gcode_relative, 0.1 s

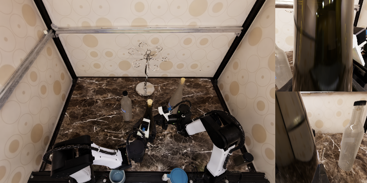R 272 -11 161, -6 100 0, 100 6 -3, 0. L 237 5 206, 95 -30 -2, -30 -95 -3, 69. Camera -127 54 899, 63 0 -77, 1 -100 0

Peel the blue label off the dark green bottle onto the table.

T1 G91 G1 X4.4 Y3.8 Z-2.0 A0.4 B-0.2 C0.3 S0.0
T2 G91 G1 X0.0 Y0.0 Z0.0 A0.0 B0.0 C0.0 S29.2
